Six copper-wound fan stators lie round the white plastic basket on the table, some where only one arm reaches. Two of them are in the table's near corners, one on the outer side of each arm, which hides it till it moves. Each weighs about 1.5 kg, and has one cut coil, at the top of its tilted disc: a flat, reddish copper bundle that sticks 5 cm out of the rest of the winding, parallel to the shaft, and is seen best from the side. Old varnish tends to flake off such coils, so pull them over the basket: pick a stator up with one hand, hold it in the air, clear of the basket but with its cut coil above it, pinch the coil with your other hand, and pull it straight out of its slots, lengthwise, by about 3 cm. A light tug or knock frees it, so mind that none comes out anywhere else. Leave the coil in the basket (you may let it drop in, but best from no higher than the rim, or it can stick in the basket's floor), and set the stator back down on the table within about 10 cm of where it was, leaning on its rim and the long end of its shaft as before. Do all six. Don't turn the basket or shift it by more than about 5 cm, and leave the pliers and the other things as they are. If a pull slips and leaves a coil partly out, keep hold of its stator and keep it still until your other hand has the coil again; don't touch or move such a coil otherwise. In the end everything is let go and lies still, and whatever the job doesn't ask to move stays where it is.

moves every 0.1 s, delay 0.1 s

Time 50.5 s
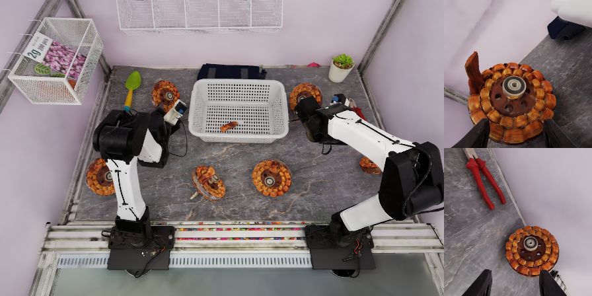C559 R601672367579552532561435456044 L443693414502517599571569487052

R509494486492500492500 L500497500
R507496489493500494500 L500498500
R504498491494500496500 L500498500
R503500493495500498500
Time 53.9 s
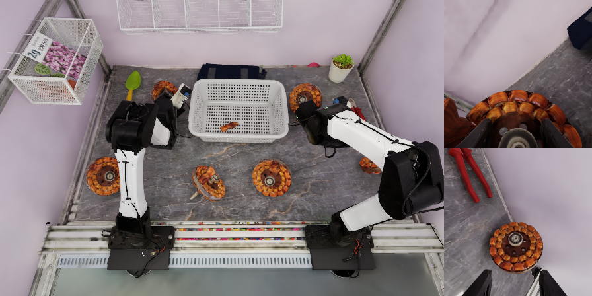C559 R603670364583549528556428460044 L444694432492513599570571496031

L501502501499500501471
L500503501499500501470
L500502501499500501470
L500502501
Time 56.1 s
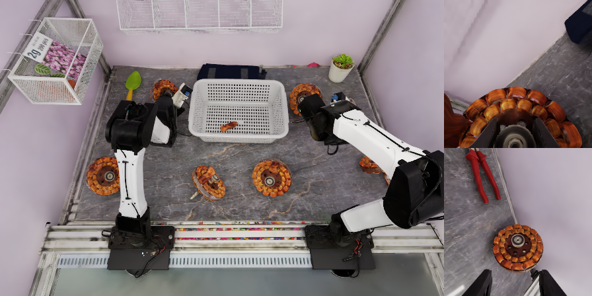C559 R599665366574557535567431472044 L444694434492519598567573492031

R467478520496480514500 L499437512505500497490
R467479520496480514500 L498422514509499496490
R476488514497485510500 L497422512513499494490
R483494509498490507500 L497422510517498492490
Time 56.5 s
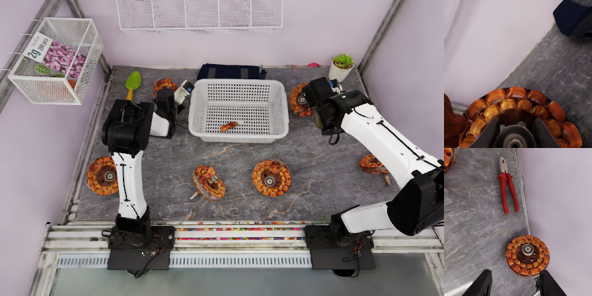C559 R591658372559567545579440487044 L445694436493532594563575479031

R489499505499494504500 L497421509521497491490
R492499505500496503500 L496421508522497491490
R493497505501498503500 L496421508522497491490
R493497505502498503500 L496420508522497491490
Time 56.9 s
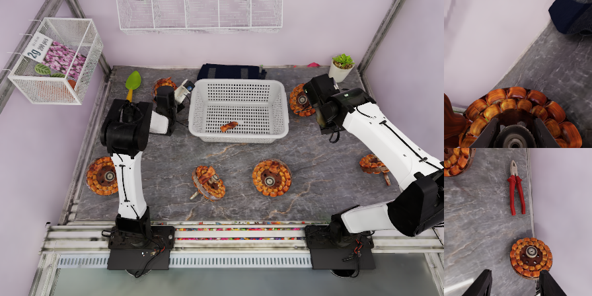C559 R590658372557569545580441491044 L445694436494533594563575478031

R494496505502499502500 L496422508523497491490
R496498504 L497423509523497492490
R498499503 L498425510524498494490
R499500502 L500427510523499496490
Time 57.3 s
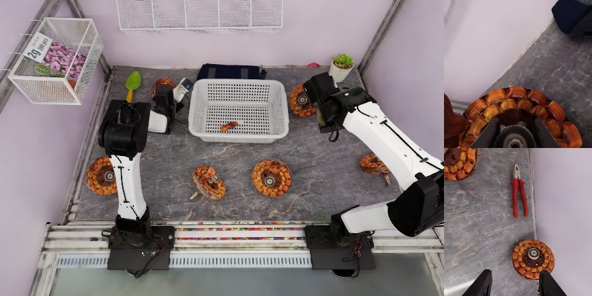C559 R589657373555569547581442491044 L444693435493535593568570478031

R497499503500499501500 L501425512524499498490
R497499502 L501426513524500499490
R498500502 L502429514524500500490
R491495505499494504500 L502417518525500501490
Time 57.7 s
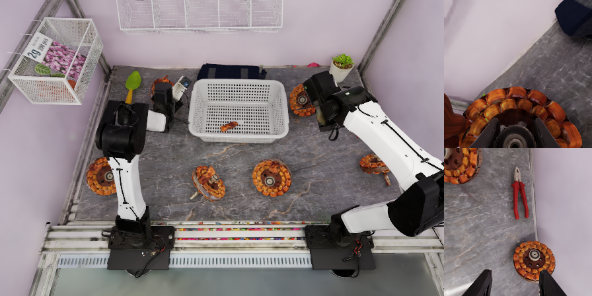C559 R588657373554569548582443491044 L443691435493536593570568479031

R492495505499495503500 L502419519524500501490
R494496504499496502500 L502420519525500501490
R498500501 L502421519526500501490
R499503500 L502425517526500501490
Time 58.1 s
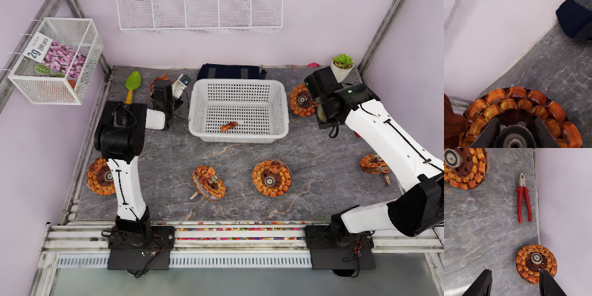C559 R586655374549571550584446494044 L444689435493537592570568478031

R500503500 L502428517526500501490
R500503500 L502429517525500501490
R492496504498495503500 L502416520525500501490
R492495504499495503500 L501421518524500500490
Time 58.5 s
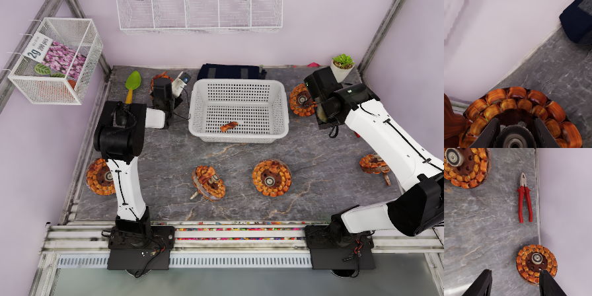C559 R586655375549572550584446496044 L444685437492535594569569480031

R491492505499494504500 L501427516522500500490
R485489506498491506500 L498436508518500502490
R478483510498486510500 L495447501513499505490
R473479512497483512500 L492449494509498509490
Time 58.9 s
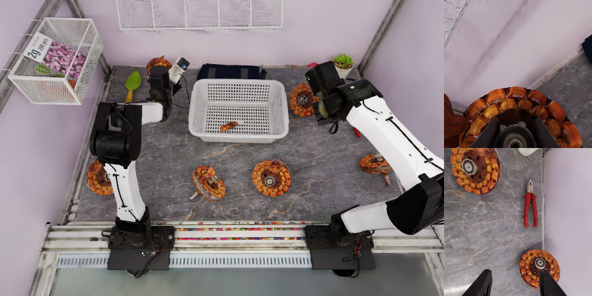C559 R581650378539574555588452503044 L444670439492525597568572487031

R471480512496481512500 L491444491508496512490
R471484510495481512500 L498439486509494515490
R473486509494481511500 L505435483511493517490
R480492504494485508500 L508442487513494514490
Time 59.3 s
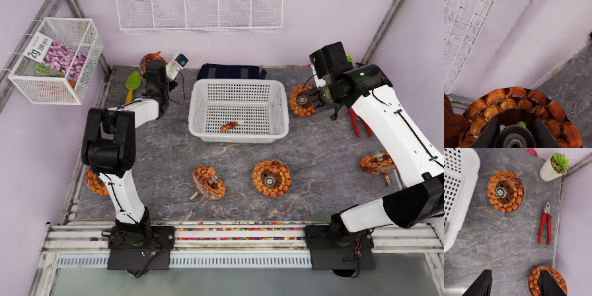C559 R572642383519578560591463519044 L441660434484527595559580487031

R480492504495486508500 L523452487513495514490
R480492503495486508500 L533465487511495515490
R482492504496487508500 L532476488509494515490
R482490505496486509500 L536482489509495516490
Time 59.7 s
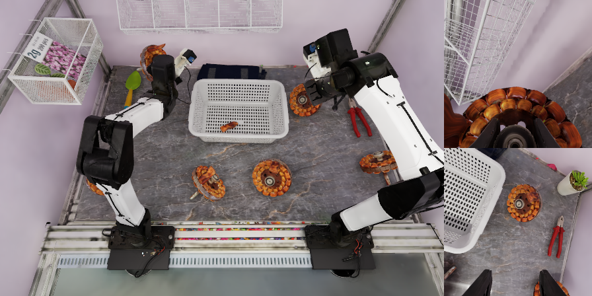C559 R565638385504580560590471533044 L450650428478520595546589492031

R481491504496486509500 L535483490510495516490
R481491504496486508500 L530483491511493515490
R480492503497486508500 L531488495511493515490
R480493503496486509500 L534497498510494515490
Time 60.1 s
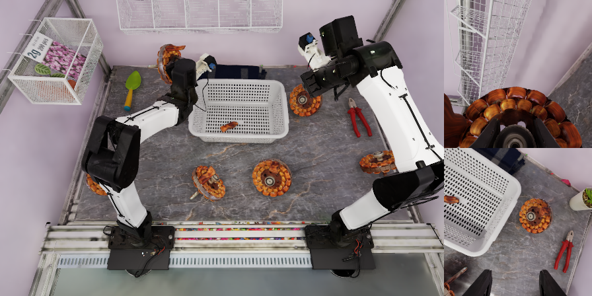C559 R560634388491581558587478544044 L463646424476513596530595494031

R481492503497486509500 L538506502509495516490
R481493504497486509500 L543516506507497515490
R480494503497486509500 L548522509505499515490
R479494503497485509500 L550523508504501514490
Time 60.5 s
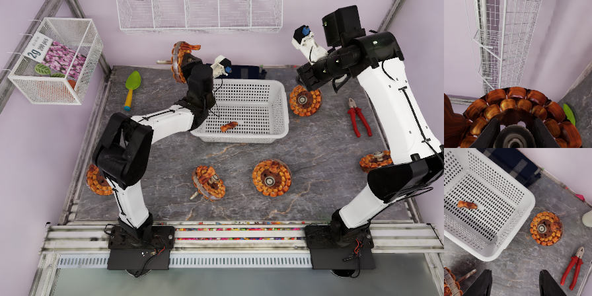C559 R554630390477580555582485555044 L474644422471503596516599501031

R485497501497489507500 L537519508504501510490
R485499500497489507500 L538517505504502508490
R484500500497488507500 L540518503505502507490
R481498503498487508500 L547521502505503507490
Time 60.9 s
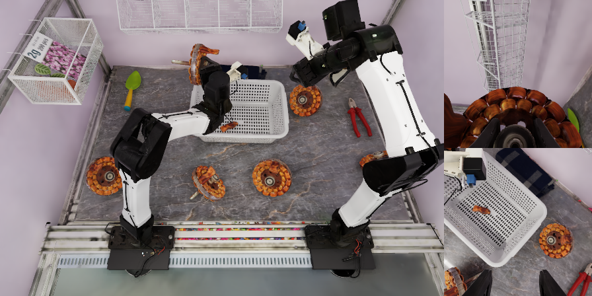C559 R549629391466579551576491564044 L484645422471498596507600504031

R485499502498490507500 L539524503503504506490
R485501501498489507500 L545529498502507505490
R484502500498488507500 L549532494501508504490
R481501502498487508500 L553532491503508503490
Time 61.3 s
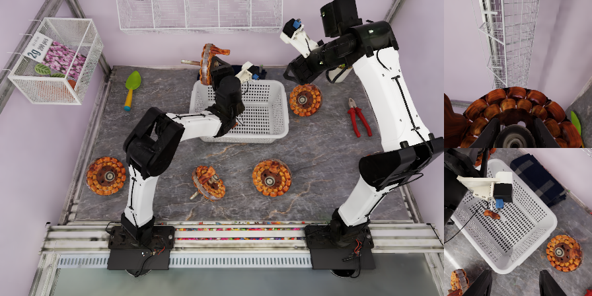C559 R545628392457577547569495572044 L493645419470493595507599510031

R485502502498490507500 L545532495501509504490
R484502501497488507500 L546535490503510501490
R483502500497487508500 L544538488504510499490
R482502500498486508500 L543539488505510497490
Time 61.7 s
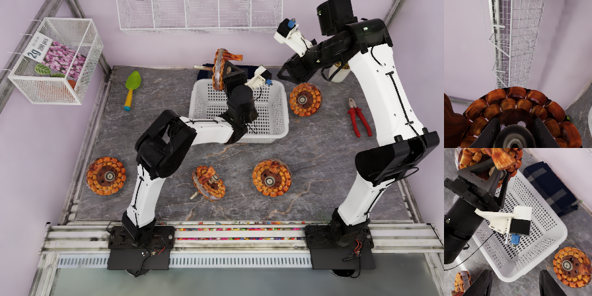C559 R540629394448575541561499579044 L503645414471489595514598516031

R487504498497490507500 L536539494503510501490
R485503498497488507500 L535537494503512500490
R483502499497487508500 L534534495503513499490
R483503499497487508500 L534533496503513499490
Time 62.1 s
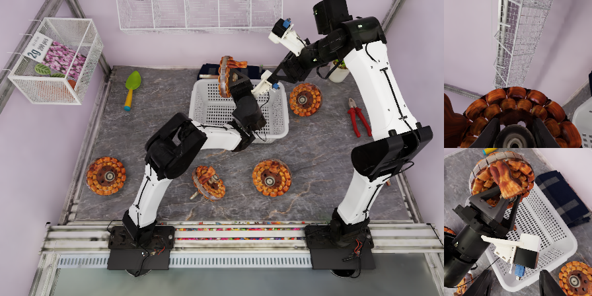C559 R535629394440572534552503585044 L506646409468487594525594522031

R485505498496488508500 L534534497502514501490
R487503497496489507500 L535536498501515503490
R487501497497490507500 L536538500501516506490
R490501497497492506500 L536539503500516509490
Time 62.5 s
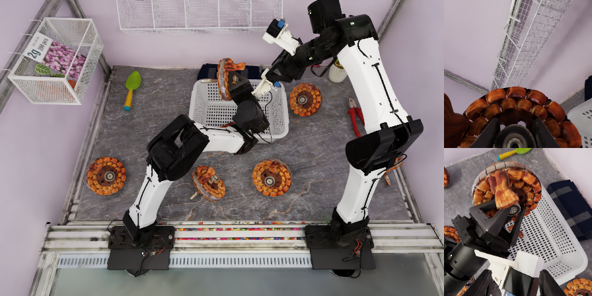C559 R531631395433569527543507590044 L506644405465486592539587528031

R491503497496492505500 L535540503499517510490
R490503498497492505500 L536542502499518511490
R493503498497494505500 L536542504498518513490
R495504496496495504500 L536543504498518515490
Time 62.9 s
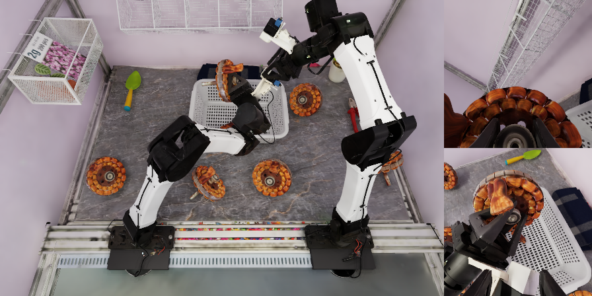C559 R529631396430568523538507592044 L506644403463486592546583531031

R495503497496496504500 L535544503497518516490
R496504498496497503500 L534544504497518518490
R497503498496497503500 L534544505496517519490
R498503497497498503500 L534541507496517520490
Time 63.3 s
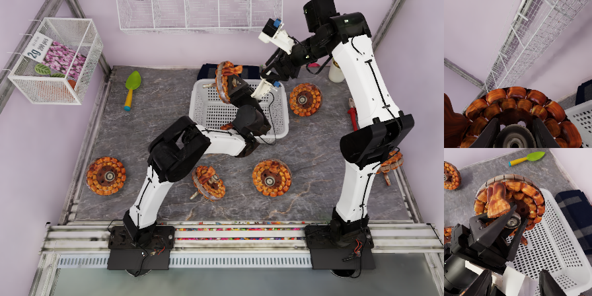C559 R528631396429567522536508593044 L506645402463486592549581532031

R498501497497498503500 L535539507497517520490
R498502496497498502500 L536539507497518520490
R499502497497499502500 L536539507497518520490
R499502497497499502500 L535538508497517520490
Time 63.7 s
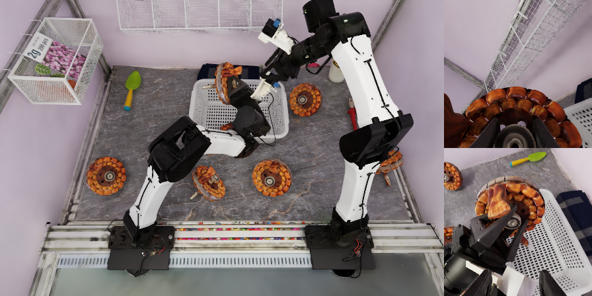C559 R527631395428567520535509593044 L506647402464487592548582531031

R500502498 L535531509498517518490
R500503499 L532519509500516515490
R501504499 L527504507502515509490
R501504500 L520489504505513503490
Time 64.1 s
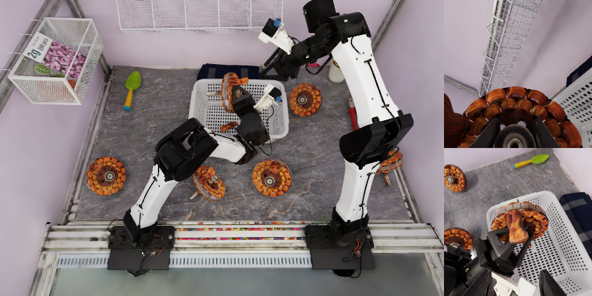C559 R527631395427566519534511593044 L511659403472489595535591520031

R501503501 L513482502506510499490
L507482500506506497490
L501484499505503496490
L498486498504501495490
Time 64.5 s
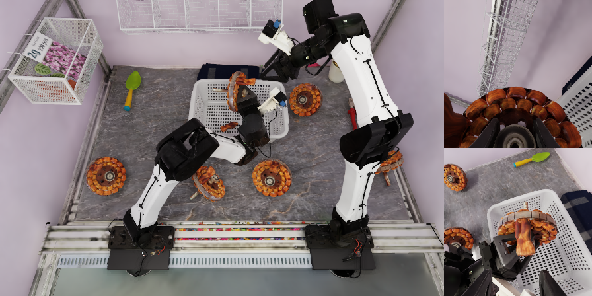C559 R527632395427566518534512593044 L516658404482486597534592519031

L495487498503499495490
L494488498503498495490
L494489498503498495490
L495490498502498496490
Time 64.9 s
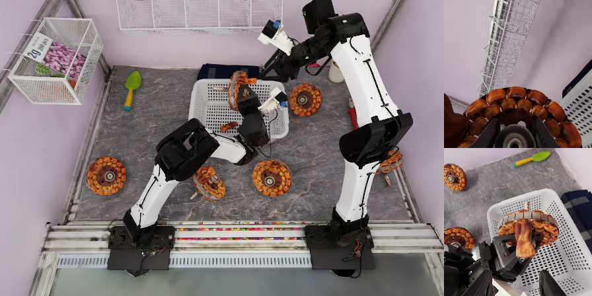C559 R527632395427566518534512593044 L516657404483485597536591520031

L495492499501498497490
L496494499
L496494499
L497494499
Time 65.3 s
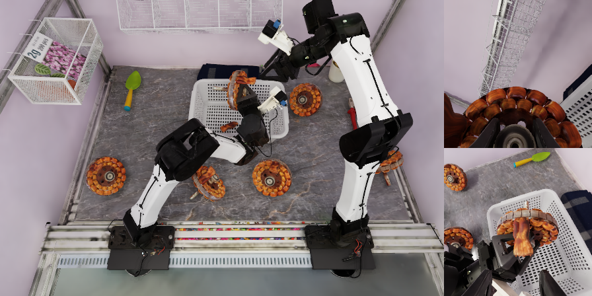C559 R527632395427566518534512593044 L515657404482485597537590521031

L497495500
L499497500
hold
L501501501
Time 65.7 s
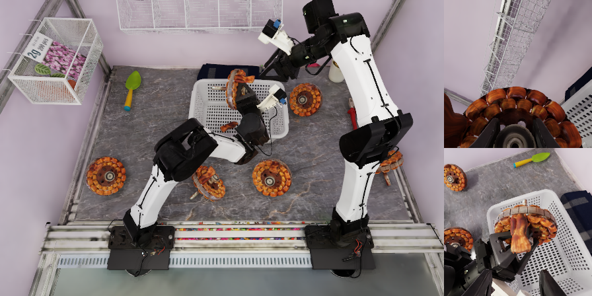C559 R527632395427566518534512593044 L514655404480484597539590522031

L502502501
L502502501
L502502501
L502502501
L502501501
L502502501
L502501501
L502501501
R496506502
R491511504
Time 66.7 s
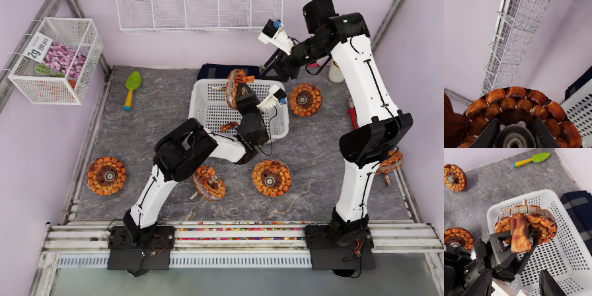C559 R527632395427566518534512593044 L514655404480485597538590522031

R486518507500501500500
R482520508501502501500
R478517508503502501500
R479510507505502502500
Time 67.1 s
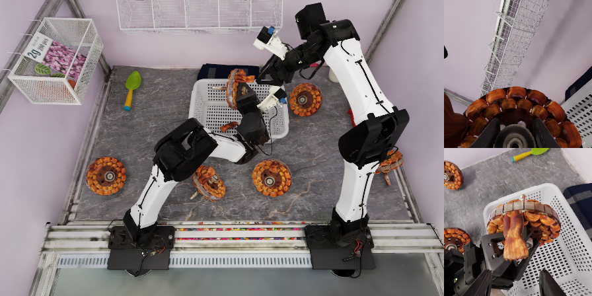C559 R523643398429569516536517592044 L514655404480485597538590522031

R481501507507501503500
R483498506507501503500
R485495504507501502500
R487496502506500502500
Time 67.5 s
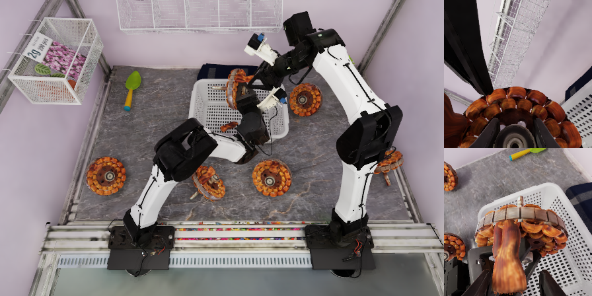C559 R519646400429568518537515592044 L514655404480485597538590522031

R490495500505500502500
R492495500504500501500
R494494499504500501500
R495493498504500501500
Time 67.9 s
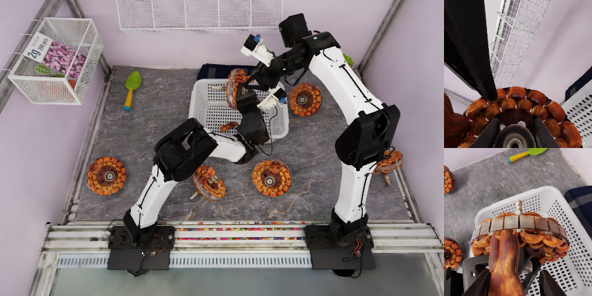C559 R517646400429567519538514592044 L514655404480485597538590522031

R496493498504499501500
R497494497503499501500
R497494497503499501500
R497494497503499501493
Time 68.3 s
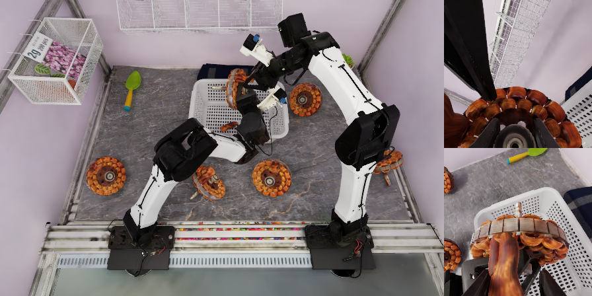C559 R516646401428567520538513592044 L514655404480485597538590522031

R497494497503499501493
R498493497
R500493498
R501495499
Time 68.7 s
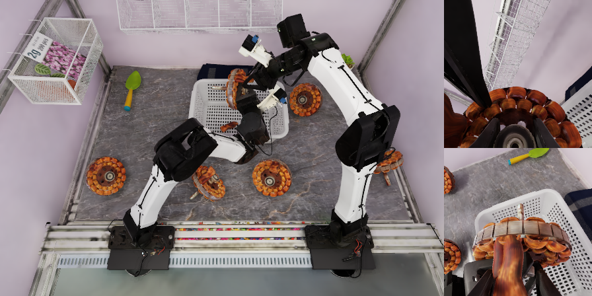C559 R516645400428566521537512592037 L514655404480485597538590522031

hold
R500501500499500500481
R500502500499500500481
R501502501500501500489
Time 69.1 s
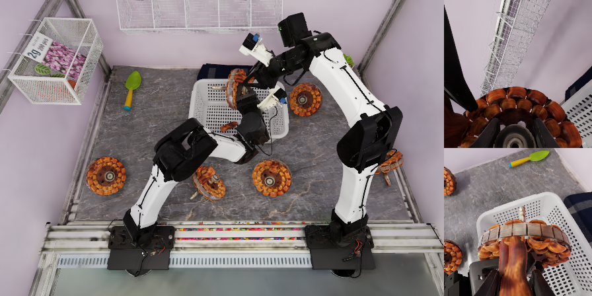C559 R515644399427565520536512593025 L514655404480485597539590522031

R502503503500501499494
R502502503500501499494
R502502503500501499494
R503502502500501499504
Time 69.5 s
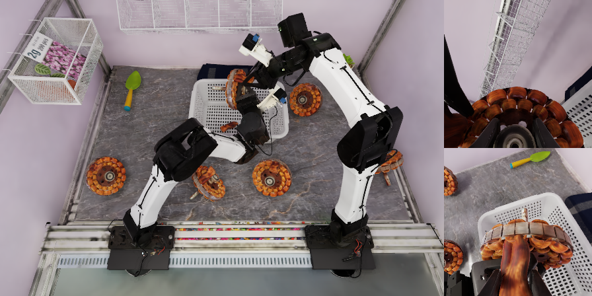C559 R515644399427565520536512592025 L514655404480485597539590522031

R504501501
R508500499
R512499497
R515498496
R517498496
R514497494
R510496491
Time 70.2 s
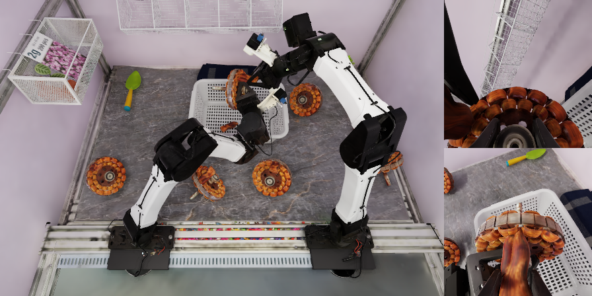C559 R519644400428566522538511592025 L515655404480485597538590522031

R509495490
R510495490
R509494489
R507495490499497501500
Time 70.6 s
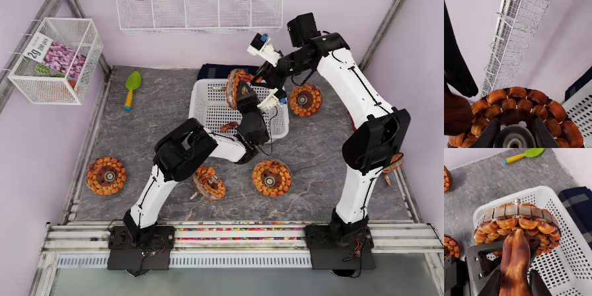C559 R522644399429567523539510592025 L515655404480485597538590522031

R503495490498497502500
R501496490498497502500
R500496491498497502500
R500496491498497502500
